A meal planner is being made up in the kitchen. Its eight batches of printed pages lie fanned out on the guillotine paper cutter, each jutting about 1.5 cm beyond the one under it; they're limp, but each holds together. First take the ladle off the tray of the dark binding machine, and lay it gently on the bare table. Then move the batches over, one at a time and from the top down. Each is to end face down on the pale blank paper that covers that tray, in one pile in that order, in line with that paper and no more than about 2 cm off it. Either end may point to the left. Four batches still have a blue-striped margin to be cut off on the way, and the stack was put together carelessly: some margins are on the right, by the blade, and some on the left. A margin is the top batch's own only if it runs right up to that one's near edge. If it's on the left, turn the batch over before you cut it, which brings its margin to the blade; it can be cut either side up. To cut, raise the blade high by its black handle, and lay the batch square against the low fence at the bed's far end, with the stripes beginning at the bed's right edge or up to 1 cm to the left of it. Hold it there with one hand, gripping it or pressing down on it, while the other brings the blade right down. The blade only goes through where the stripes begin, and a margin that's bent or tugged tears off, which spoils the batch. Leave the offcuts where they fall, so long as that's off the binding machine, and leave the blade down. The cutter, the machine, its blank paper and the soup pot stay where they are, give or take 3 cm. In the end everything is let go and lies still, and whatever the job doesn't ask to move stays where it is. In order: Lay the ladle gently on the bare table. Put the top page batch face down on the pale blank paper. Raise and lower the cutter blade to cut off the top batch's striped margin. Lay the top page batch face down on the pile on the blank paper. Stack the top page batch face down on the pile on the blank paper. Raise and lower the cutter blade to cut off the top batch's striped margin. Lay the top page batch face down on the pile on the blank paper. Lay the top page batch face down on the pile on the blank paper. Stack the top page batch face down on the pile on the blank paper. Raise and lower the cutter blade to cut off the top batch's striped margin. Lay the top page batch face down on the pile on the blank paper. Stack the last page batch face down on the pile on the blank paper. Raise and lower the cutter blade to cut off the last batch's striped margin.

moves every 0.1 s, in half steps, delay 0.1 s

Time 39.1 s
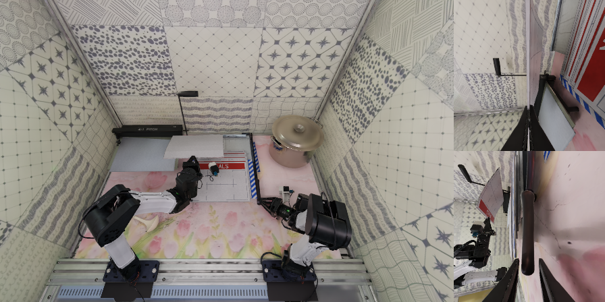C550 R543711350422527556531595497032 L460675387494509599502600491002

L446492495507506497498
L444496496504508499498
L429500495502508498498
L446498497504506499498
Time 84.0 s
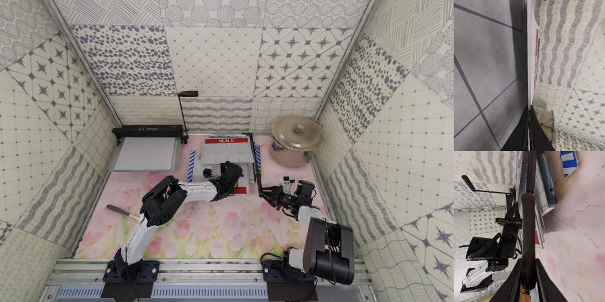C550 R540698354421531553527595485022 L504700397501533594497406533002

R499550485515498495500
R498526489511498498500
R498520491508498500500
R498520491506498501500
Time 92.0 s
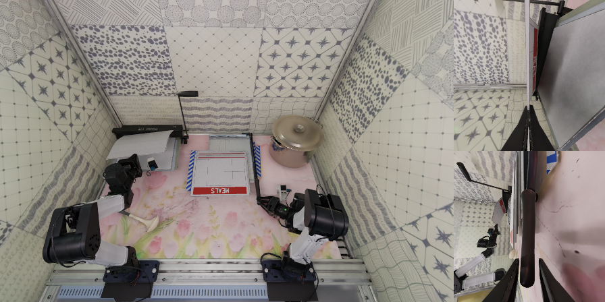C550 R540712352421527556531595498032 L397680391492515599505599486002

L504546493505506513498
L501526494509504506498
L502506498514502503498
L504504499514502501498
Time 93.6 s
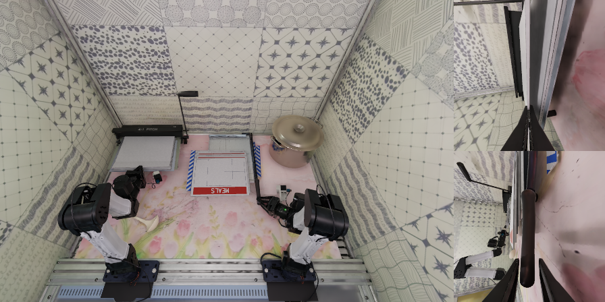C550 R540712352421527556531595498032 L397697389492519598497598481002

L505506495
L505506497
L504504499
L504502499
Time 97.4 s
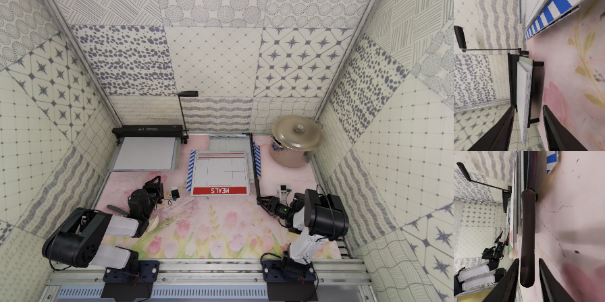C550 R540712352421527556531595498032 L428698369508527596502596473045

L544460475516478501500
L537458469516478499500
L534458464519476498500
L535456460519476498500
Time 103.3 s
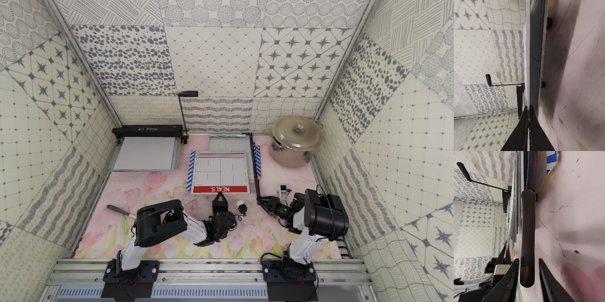C550 R540712352421527556531595498032 L497701356500512599498599488002

L495384513518500492498
L496414507512500490498
L498448502508500493498
L500466500505500495498
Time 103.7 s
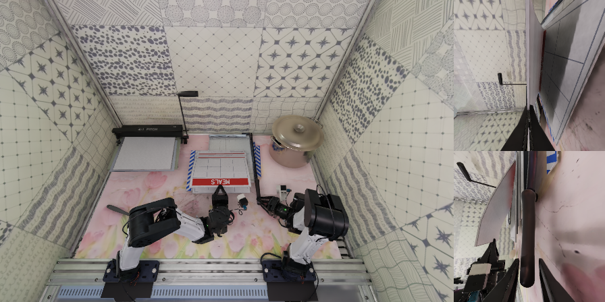C550 R540712352421527556531595498032 L496691358499506600499600494002

L500466500506500493498
L500468500504500491498
L500470500504500491498
L500476500504500493498
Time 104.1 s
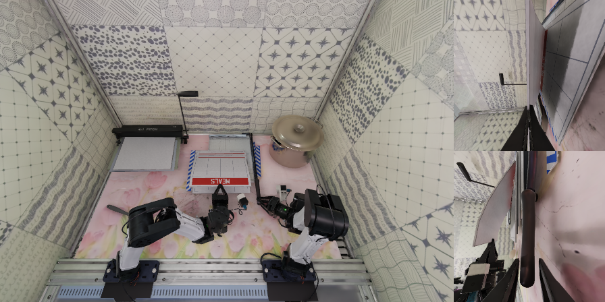C550 R540712352421527556531595498032 L496688358499505600500600495002

L500484500
L500496500
hold
hold
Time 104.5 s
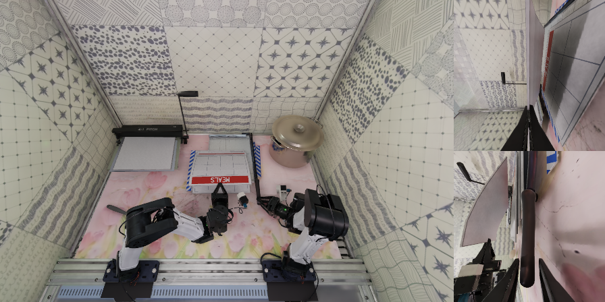C550 R540712352421527556531595498032 L496686358499504600502600496002

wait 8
L495488515499500484498
L490476530499500467498
L479466543500498451498
L476462546500500443498
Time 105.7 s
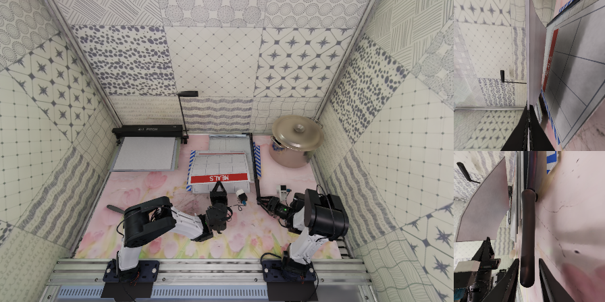C550 R540712352421527556531595498032 L493683362497503600513599497002

L475468542500502443498
L476472538500504443498
L471476533500504443498
L467478530498504442498
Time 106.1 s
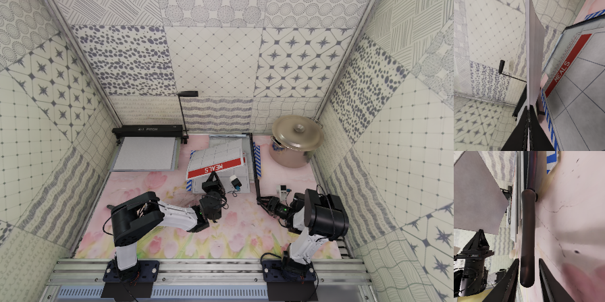C550 R540712352421527556531595498032 L488675369495502600542591500002

L462482525498506442498
L457486520497506444498
L452490516497506446498
L450490514495506446498
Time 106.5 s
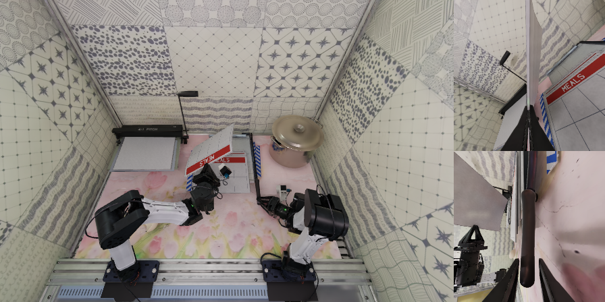C550 R540712352421527556531595498032 L479668373495502600567574502002

L442486512495506446498
L437484509495506446498
L458498505494506462498
L456504503493506464498
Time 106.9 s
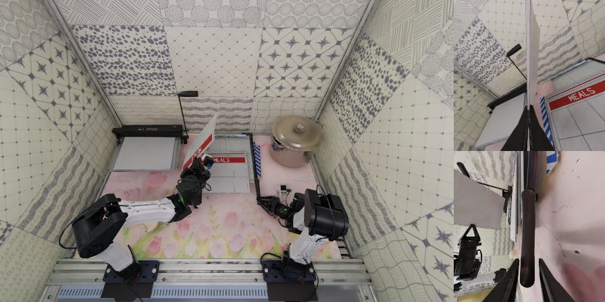C550 R540712352421527556531595498032 L467660376493501600585552505002

L454508505493508464498
L454512505492508470498
L446504505493506466498
L446504505494508462498
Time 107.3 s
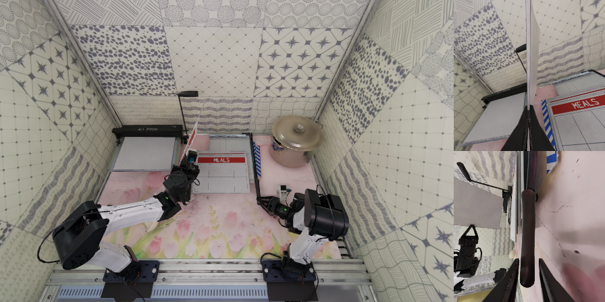C550 R540712352421527556531595498032 L458656377494501600593535506002

L454514505492508470498
L450516506493508466498
L447520507492508461498
L458528505490508469498
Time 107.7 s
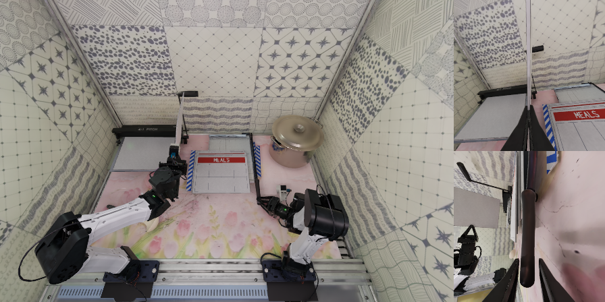C550 R540712352421527556531595498032 L447652378493501600598516507002

L453528509491508463498
L451534510493510458498
L436540513491510453498
L430538514492508449498
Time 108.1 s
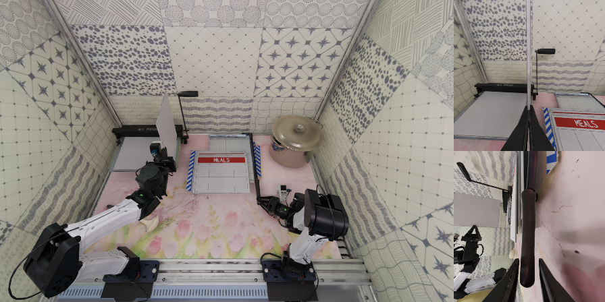C550 R540712352421527556531595498032 L434652380491502600599496509002

L459534510492512460498
L461538510493512458498
L457542511493514456498
L463540511491512463498
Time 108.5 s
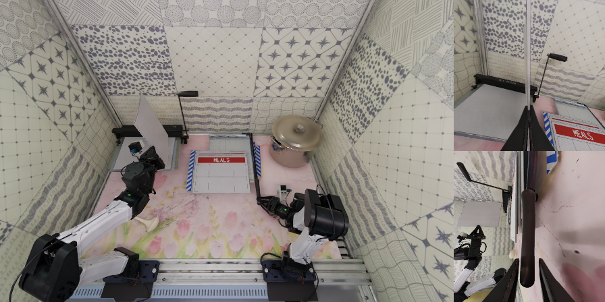C550 R540712352421527556531595498032 L423653382491503600596474509002

L455538511493510458498
L454536513494512452498
L469534510494512462498
L471538512495510458498
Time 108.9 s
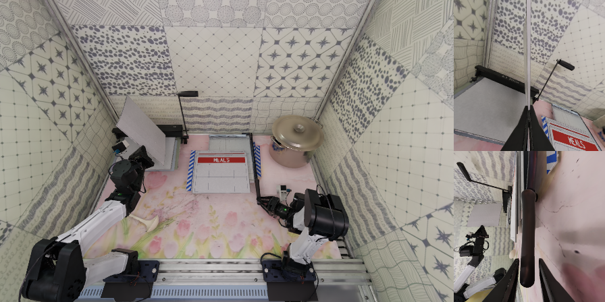C550 R540712352421527556531595498032 L410654384490503599589455511002

L474544515493510454498
L472550519493510445498
L469550520494506441498
L484544519499508438498
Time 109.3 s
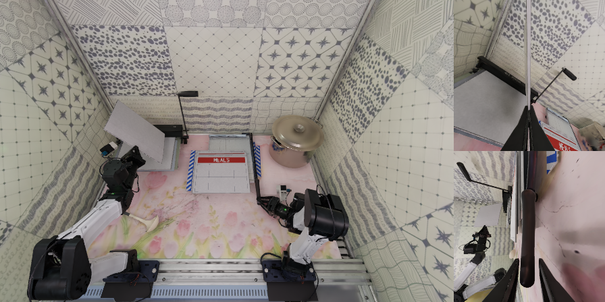C550 R540712352421527556531595498032 L404657385491506599576436511002

L490540518499506438498
L492540519501504437498
L490542516501504437498
L490546516501502437498
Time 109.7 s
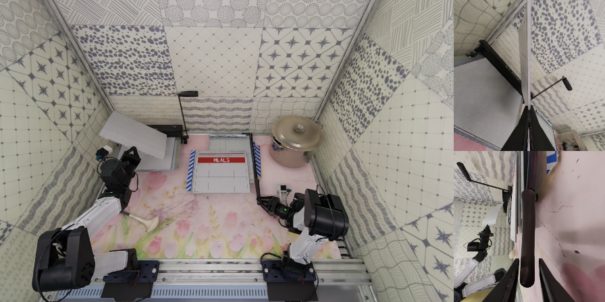C550 R540712352421527556531595498032 L401660388493507599555417510002

L488550516501502437498
L491556514499502438498
L491560514499500438498
L491574512499500438498
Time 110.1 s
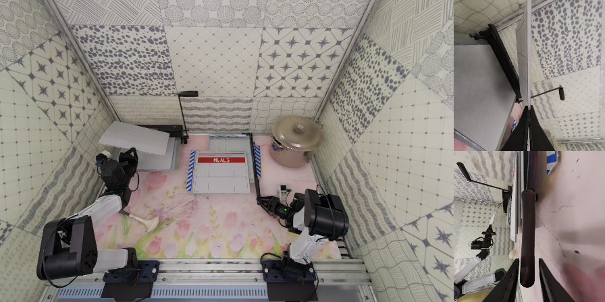C550 R540712352421527556531595498032 L398666390493509599528405510002

L491588512499500438498
L497602505497500454498
L501600496498500469498
L506576493500502482498
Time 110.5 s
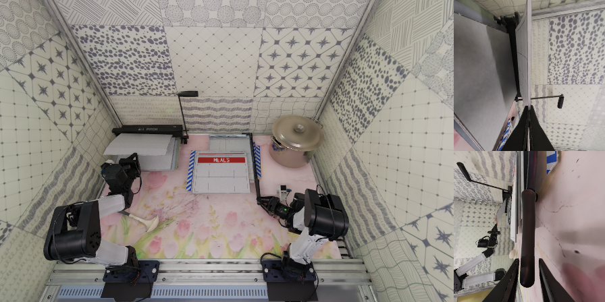C550 R540712352421527556531595498032 L397680391493514599505401514002

L506558491500502490498
L504546491501502494498
L504552489
L504556489495502497498
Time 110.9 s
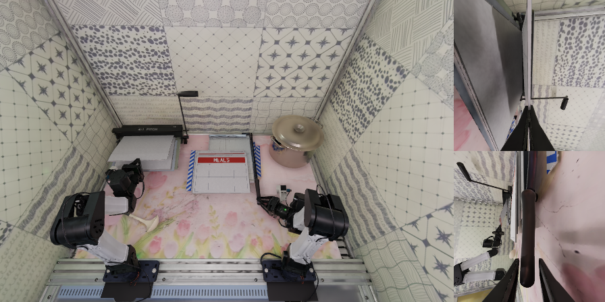C550 R540712352421527556531595498032 L397687390493513599502401513002

L504550491493502496498
L504542491493502496498
L504544491490502498498
L504550489488502498498
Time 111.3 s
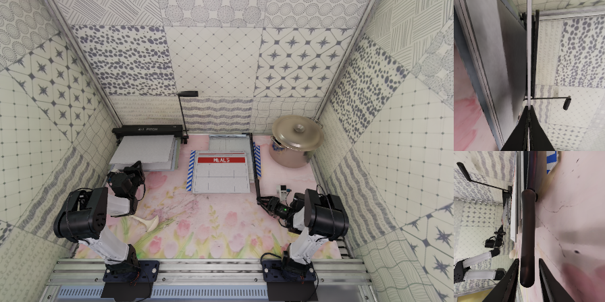C550 R540712352421527556531595498032 L397690390493514599501401514002

L504554489488502498498
L504554489486502497498
L504550491488502498498
L504542491490502498498
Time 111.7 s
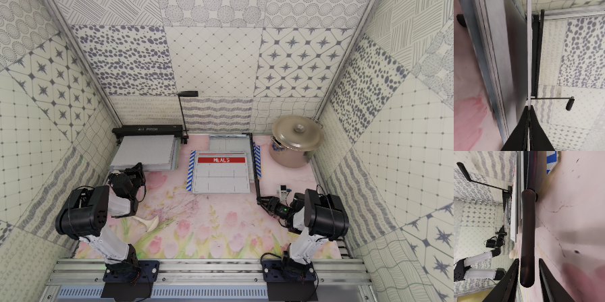C550 R540712352421527556531595498032 L397692389493516599501401516002

L504540491490502498498
L504538491490502498498
L504536491490502498498
L504536491490502498498
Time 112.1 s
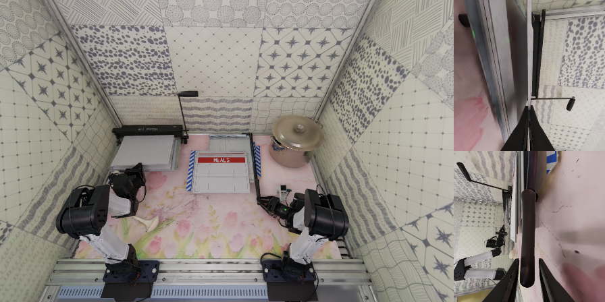C550 R540712352421527556531595498032 L397693389493516598501401516002

L504532491492502498498
L503520495494502499498
L501510496
L500508498
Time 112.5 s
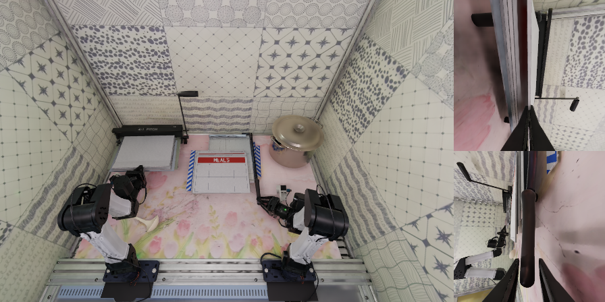C550 R540712352421527556531595498032 L397696388493519598501402519002

L502508498
L502508498
L502506498
L502506498
L502506498
L502506498
L502506500
L500506500
L500506500
L500506500
L500504500
L500504500
hold
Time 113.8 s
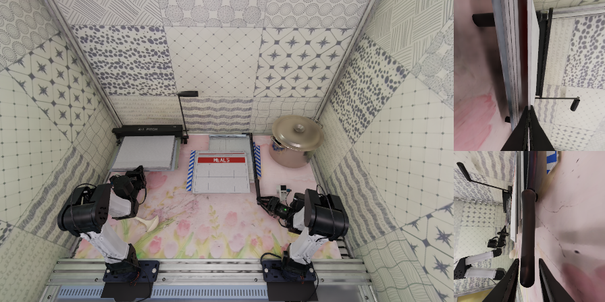C550 R540712352421527556531595498032 L397697388494519598501402519002

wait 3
L502502500498500498514
L502500500498500498509
L500496498500500498506
L499492494
